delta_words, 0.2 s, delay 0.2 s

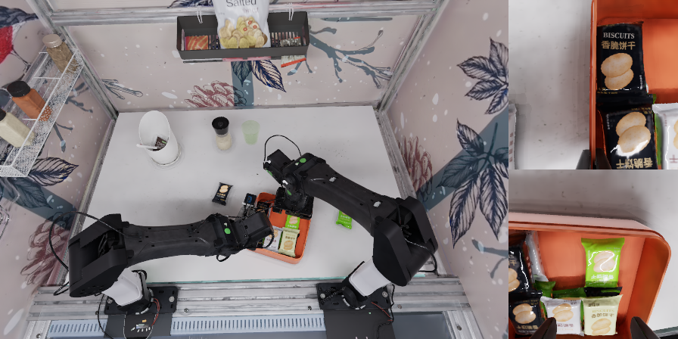R 97 764 312, 0 100 0, 97 0 -25, 58. L -40 809 275, 14 88 46, 95 1 -31, 4. Camera 866, -2 85 52, 100 2 0

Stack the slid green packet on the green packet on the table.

R right 5 down 19 away 1 tipaway 0 open 1 L right 0 tipaway 0 close 2
